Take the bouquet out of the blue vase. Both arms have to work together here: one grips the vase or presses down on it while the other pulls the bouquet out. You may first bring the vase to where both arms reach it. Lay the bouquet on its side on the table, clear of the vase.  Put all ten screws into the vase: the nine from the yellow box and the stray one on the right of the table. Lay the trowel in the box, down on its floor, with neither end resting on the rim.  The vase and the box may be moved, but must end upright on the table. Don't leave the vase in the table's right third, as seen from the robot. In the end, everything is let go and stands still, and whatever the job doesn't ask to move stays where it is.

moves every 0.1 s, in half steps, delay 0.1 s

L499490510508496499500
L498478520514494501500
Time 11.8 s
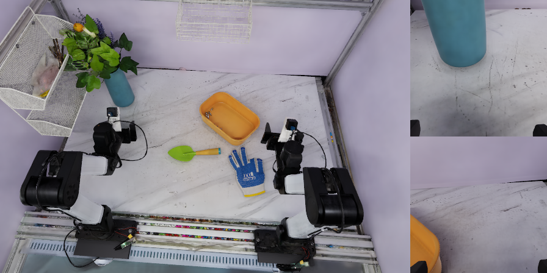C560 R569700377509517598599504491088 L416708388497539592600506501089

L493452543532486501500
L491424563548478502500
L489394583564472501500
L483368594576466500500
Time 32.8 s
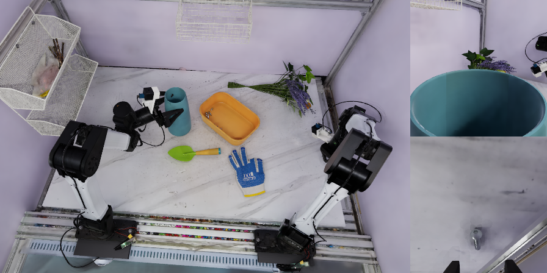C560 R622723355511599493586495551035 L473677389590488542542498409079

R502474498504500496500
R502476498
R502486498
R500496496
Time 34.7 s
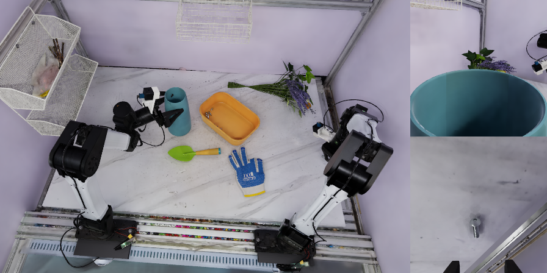C560 R623720354512599494586493551035 L473677389590488542542498409079

R489534515503500510500
R489534515503500508500
R489536513502500506500
R489538511500500506500
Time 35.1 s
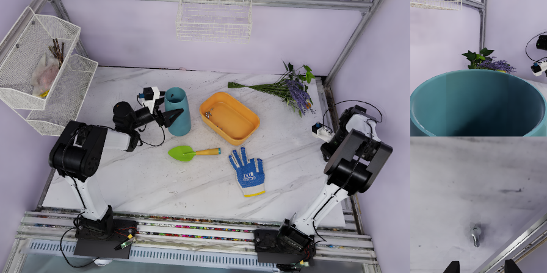C560 R622722355511599495586493551035 L473677389590488542542498409079

R489542509500500506500
R486546505499500508500
R486546503499500508500
R486546503501500508500
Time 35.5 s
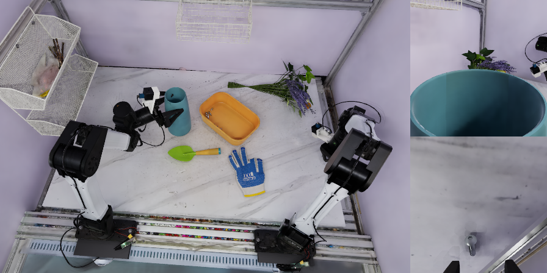C560 R623725356511599495586493551035 L473677389590488542542498409079

R486544503500500506500
R486544503500500506500
R486544505500500506500
R488546503498500506500
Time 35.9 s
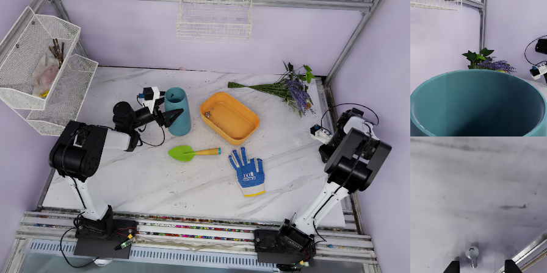C560 R623727356511599495586493551035 L473677389590488542542498409079

R486546503499500508500
R500500500500500500500
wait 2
R496502502
R496502502500498502465
R496502502500498502465
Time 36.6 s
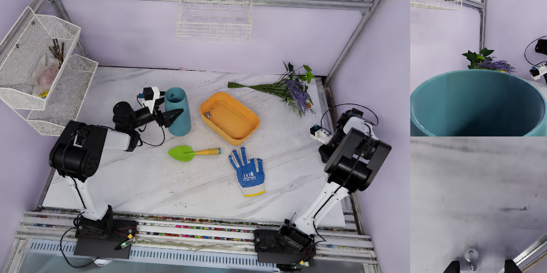C560 R623727356511599495586493551013 L473677389590488542542498409079

R496502502500500500487
R498502502
hold
hold
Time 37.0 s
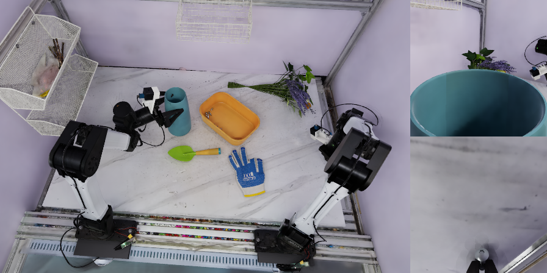C560 R623727355511599495586493551003 L473677389590488542542498409079

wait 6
R498486500
R496470502
R473442510504512502497
R450418522508524503497
R412398533514540503497
R385388543518554505497
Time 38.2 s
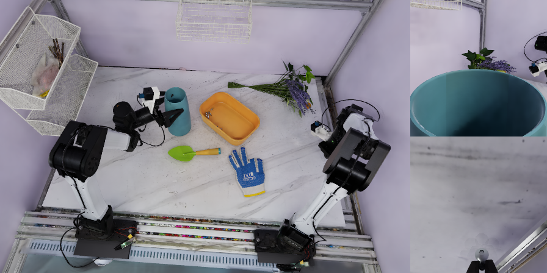C560 R618719358511599496590492544003 L473677389590488542542498409079

R363396545521564508497
R355410546521572512497
R351432544519578515497
R349448546521580514497
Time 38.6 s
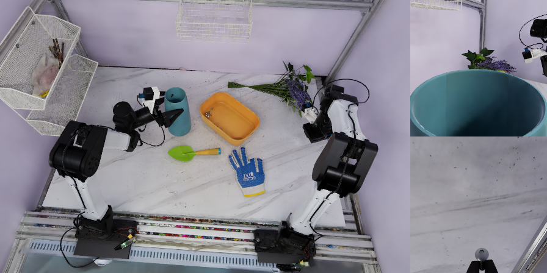C560 R596705367510599504598490517003 L473677389590488542542498409079

R348464550521582512497
R348474554523582512497
R350478560525582510497
R355486564525582510497
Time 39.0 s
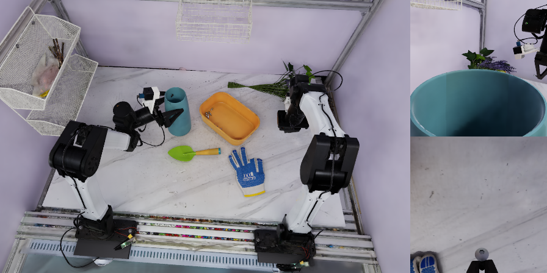C560 R569701375507599510598494483003 L473677389590488542542498409079

R355498568523582510497
R359506569521582508497
R375516566521576506497
R391520561520572504497
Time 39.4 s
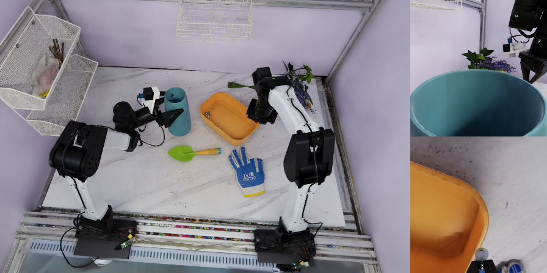C560 R543701385506598517588503452003 L473677389590488542542498409079

R425538546516560501497
R449552540514548499497
R476572532510534497497
R488580531510522497497
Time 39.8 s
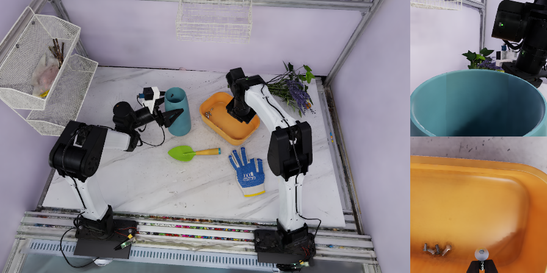C560 R532708389509598518574506433003 L473677389590488542542498409079

R496588528510512497497
R498592522508506495497
R498576520508504495497
R498558522508502497497
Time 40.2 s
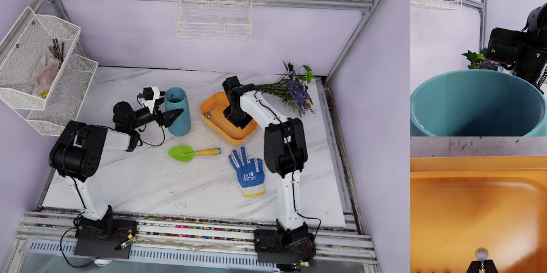C560 R531720391510598519571506430003 L473677389590488542542498409079

R498534520508500497497
R499520516508500495497
R501516510506500496497
R502518506
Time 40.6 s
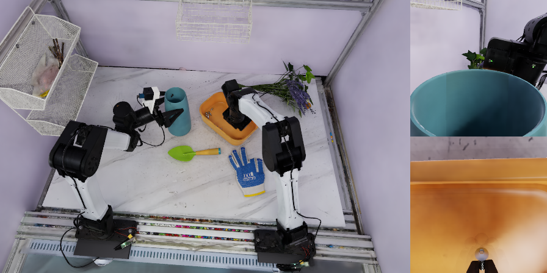C560 R531723392509597521570508430003 L473677389590488542542498409079

R504518502
R504516502
R502514502
R500510502
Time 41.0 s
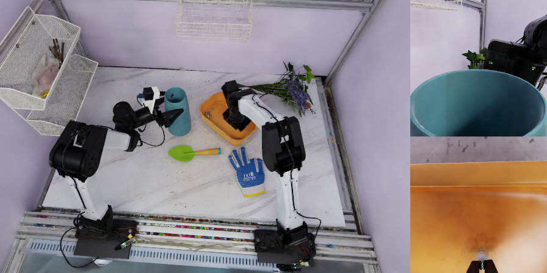C560 R531724393511597522571508430003 L473677389590488542542498409079

R500506500
hold
hold
hold
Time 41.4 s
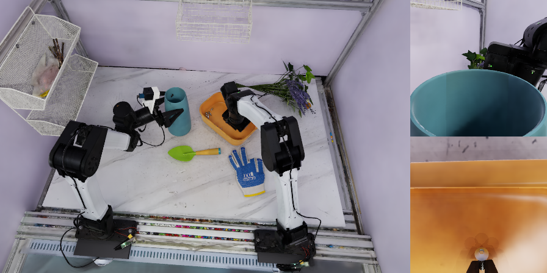C560 R531725393512597522571507430003 L473677389590488542542498409079

hold
R500500498498500500515
R500500498498500500515
R500500500500500500512
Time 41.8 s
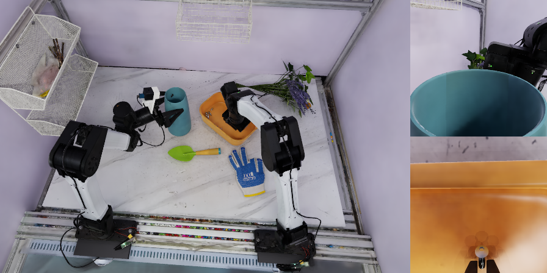C560 R531725393512597522571507430017 L473677389590488542542498409079

hold
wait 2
R502482498
R502468494
R503434488
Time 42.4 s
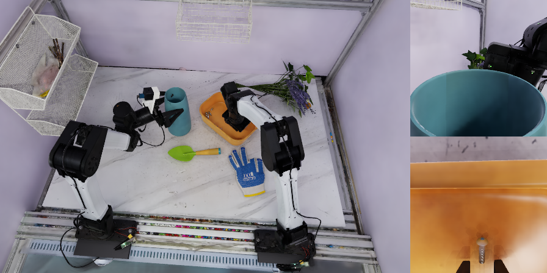C560 R531725392512597522571507430017 L473677389590488542542498409079

R505398482
R510362477502500504500
R516336473505500508500
R543372458500498520515
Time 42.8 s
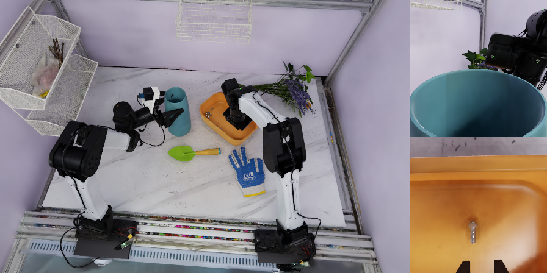C560 R532713390512597521571506429017 L473677389590488542542498409079

R570422442490496529515
R581474437483494533518
R576500444481492536510
R539500459487486533509
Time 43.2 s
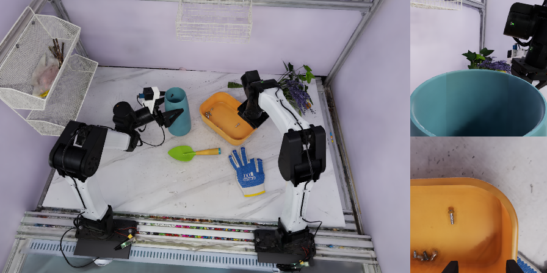C560 R546707382502599514567509426042 L473677389590488542542498409079

R516488473494486529500
R495474486502486522500
R489468493505488518500
R488470495507492513500
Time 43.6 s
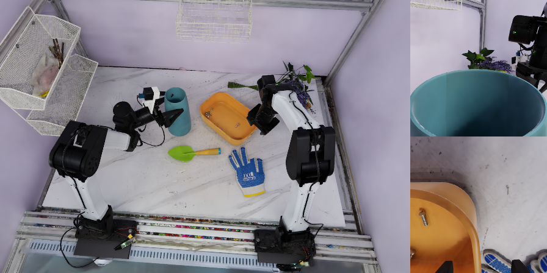C560 R548709379493599509569512429045 L473677389590488542542498409079

R494472494507494509500
R496472496507496507500
R496472498507496507500
R498474500506498506500
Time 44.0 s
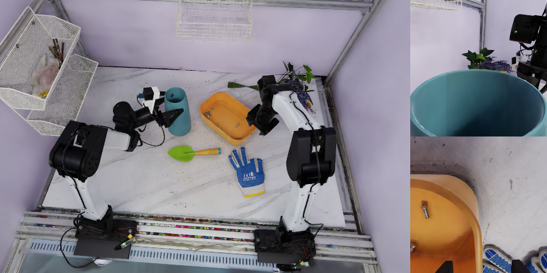C560 R548707379490599510570514430045 L473677389590488542542498409079

R500484500
R500496498
hold
R500504498
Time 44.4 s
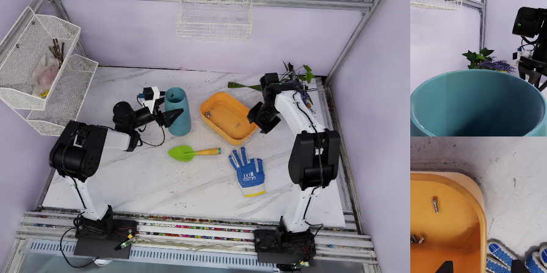C560 R548705379489599512570517431045 L473677389590488542542498409079

R502504498
R502504498
R502504498
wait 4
R496514498
R490526497498498500500
R486542499
R485550507
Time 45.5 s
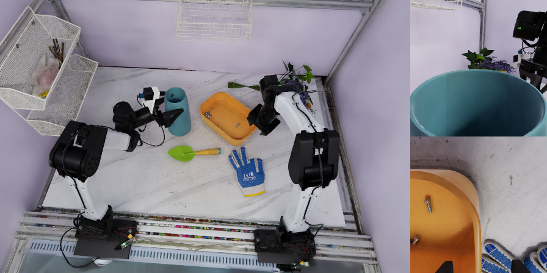C560 R548708377489599510570515430045 L473677389590488542542498409079

R485556513
R483560517
R481556520
R481550518
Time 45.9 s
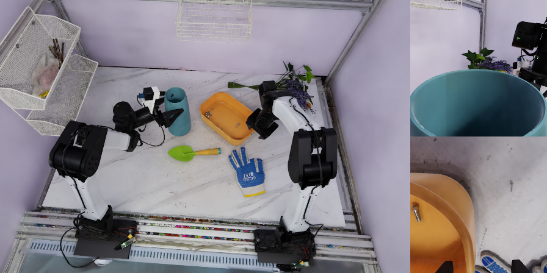C560 R548715378489599510570515431045 L473677389590488542542498409079

R483532515
R485520511
R487514509
R488514505
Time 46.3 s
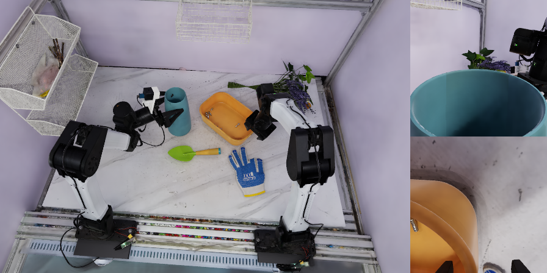C560 R547717379489599512571516431045 L473677389590488542542498409079

R488516503
R490514503
R494510500
R498504500
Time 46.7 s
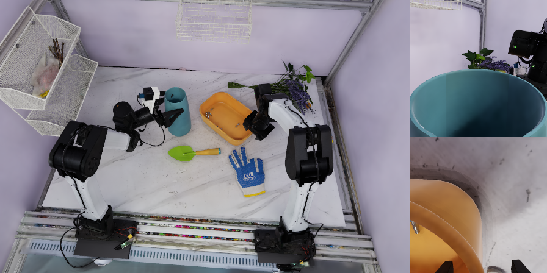C560 R545719379489599511571516431045 L473677389590488542542498409079

hold
hold
R500500500500500500460 L498494494498500502490
R500500500500500500460 L493488489
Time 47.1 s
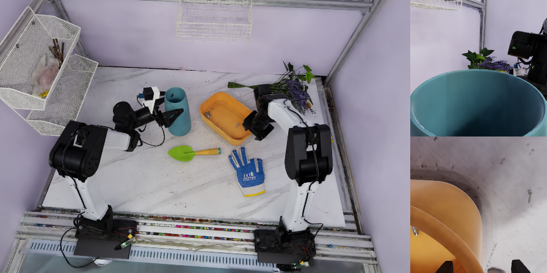C560 R545719379489599511570516431025 L473677389590488542542498409079

R500500500500500500475 L491482483496498502490
R502500498500500500495 L488474479
R500482498 L486474481498496502490
R500466498 L485478483
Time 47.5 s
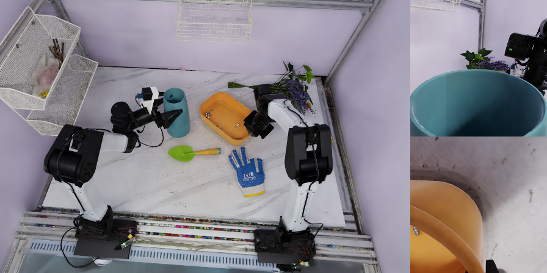C560 R545719380488599511570516431005 L473674386590488542542497409079

R510430497502494494496 L483482483494496502490
R518394499503488486496 L483484485494494502490
R538374503512472469496 L485482483494494504490
R556366504518458454496 L485482483494494504490
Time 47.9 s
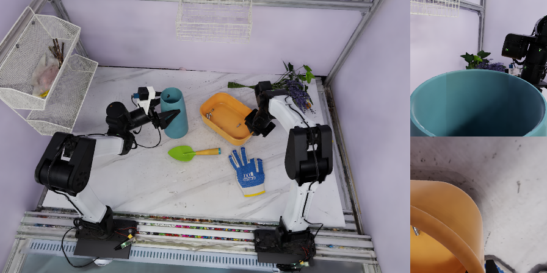C560 R547711379493599508573511433005 L471670383590490543543496410079

R562366499521446442496 L485484485492494505490
R564364499523442436496 L485488487492492505490
R545356514529438435496 L485492489490492505490
R530350526533438437496 L487494489490492505490
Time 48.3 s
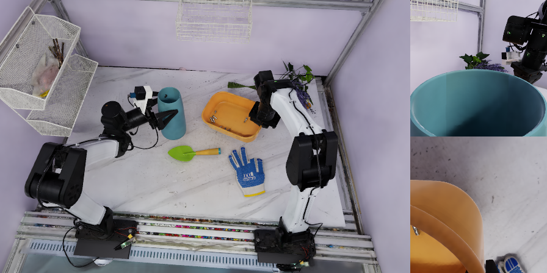C560 R554697378516597517589493455005 L470666380589491545544495411079

R503338542539438439496 L489494489490490505490
R484328551544438442496 L489496489490490505490
R469318559548438446496 L491498489488490505490
R461314561550440448496 L495500490489492507490
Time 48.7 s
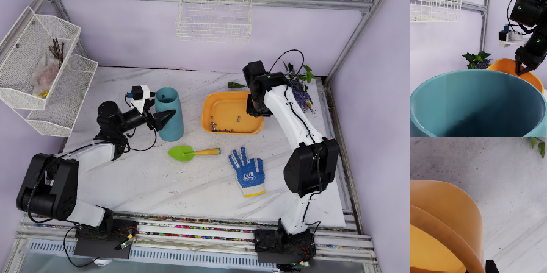C560 R549680384530587538595473485005 L468663378587494548548493412079

R461308561556442453496 L497502490489492507490
R459300561561442457496 L499502490489492507490
R461294559567442463496 L503502490489492507490
R461282559572442468496 L503500492491490507490
